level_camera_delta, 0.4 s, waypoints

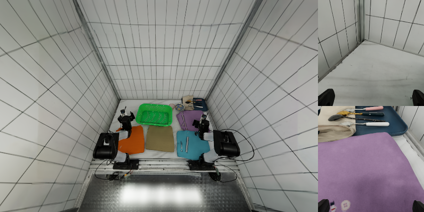R 416 825 499, 25 47 85, 96 0 -28, 92. L -322 742 529, -37 23 90, 92 -6 39, 92. Camera 901, 0 76 65, 100 0 0

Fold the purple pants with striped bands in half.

R467483501490489497442
